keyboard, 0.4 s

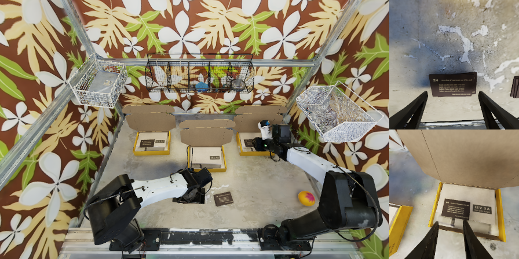R 336 684 477, -17 72 68, 98 6 18, 39. L -22 774 214, 1 100 8, 100 0 -6, 91. Camera 802, 0 77 63, 100 0 0

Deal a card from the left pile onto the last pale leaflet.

R> a18 r2 s17 i10 q12 j5 x36 L> f8
